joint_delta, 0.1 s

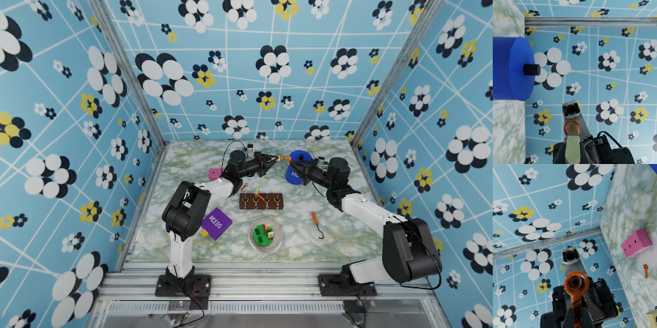R joints 12 84 46 27 -35 96, 401 -122 242, 67 73 -15, -26 4 -96, 6. L joints -29 114 70 45 37 -90, 431 -57 236, 40 -92 0, 0 0 100, 8. Camera -116 65 884, 62 0 -78, 0 -100 -1

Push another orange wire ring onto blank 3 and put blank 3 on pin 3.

R506506506510514502494 L500500500500499500492
